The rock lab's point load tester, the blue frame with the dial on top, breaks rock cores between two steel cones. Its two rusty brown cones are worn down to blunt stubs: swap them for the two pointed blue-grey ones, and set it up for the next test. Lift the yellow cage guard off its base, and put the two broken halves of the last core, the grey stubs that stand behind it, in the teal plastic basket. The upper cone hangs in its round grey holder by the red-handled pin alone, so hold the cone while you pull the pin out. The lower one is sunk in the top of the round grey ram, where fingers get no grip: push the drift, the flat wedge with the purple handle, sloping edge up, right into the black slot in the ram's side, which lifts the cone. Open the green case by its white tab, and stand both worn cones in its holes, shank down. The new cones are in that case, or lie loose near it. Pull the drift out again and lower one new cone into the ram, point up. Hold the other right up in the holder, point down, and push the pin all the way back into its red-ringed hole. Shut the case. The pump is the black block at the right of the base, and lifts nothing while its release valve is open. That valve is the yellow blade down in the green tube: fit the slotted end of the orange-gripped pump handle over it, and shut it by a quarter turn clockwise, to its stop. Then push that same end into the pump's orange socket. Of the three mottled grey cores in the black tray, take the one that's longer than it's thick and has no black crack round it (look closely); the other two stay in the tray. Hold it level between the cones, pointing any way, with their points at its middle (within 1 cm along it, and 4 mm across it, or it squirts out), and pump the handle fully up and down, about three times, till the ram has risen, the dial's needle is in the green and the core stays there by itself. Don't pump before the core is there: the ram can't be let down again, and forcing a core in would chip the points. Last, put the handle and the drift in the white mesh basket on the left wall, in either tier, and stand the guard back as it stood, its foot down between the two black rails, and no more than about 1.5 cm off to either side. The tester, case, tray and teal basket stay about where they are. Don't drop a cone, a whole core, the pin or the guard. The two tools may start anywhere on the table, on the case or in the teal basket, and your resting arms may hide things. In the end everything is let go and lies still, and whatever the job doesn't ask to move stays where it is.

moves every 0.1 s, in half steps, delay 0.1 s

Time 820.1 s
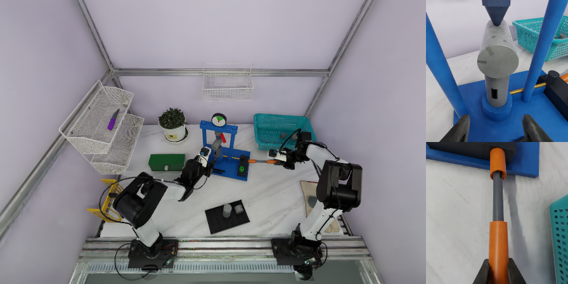C551 R586701375456585529516476596018 L500687376548525584587501450053

R528482496 L508418506526500482500
R520480500 L505434506521500486500
R513482503 L504452505516500489500
R513482503 L504468505512500491500
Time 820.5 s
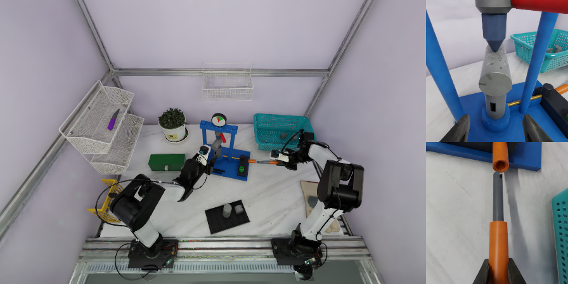C551 R588701374457586528515477596018 L500680376550516585586500450053

R512482504 L502478504509500494500
R512482504 L502486504505500496500
R512484504 L502496501
R507488500
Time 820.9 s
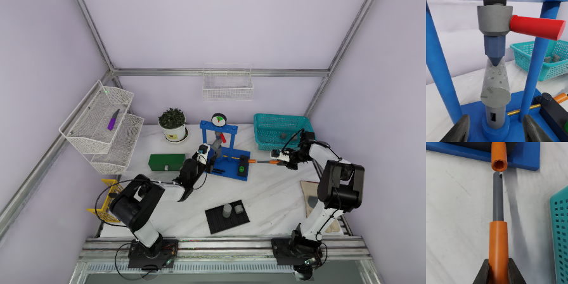C551 R589700375457586528515476596018 L501676376550510586587500450053

R503492500 L502504501
R500494500 L502504501
R500494500 L502504501
R499494502 L500504503
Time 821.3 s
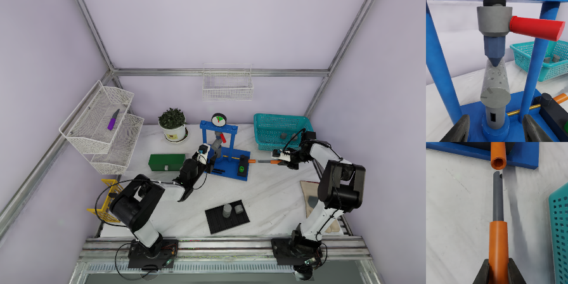C551 R590700375457586528515476596018 L501676376550510586587500450053

R499494502 L500504503
R500494503 L502504501
R500494503 L502504501
R500494503 L500506500
R499496502 L500506500
L500506500
L500506500
L500506500
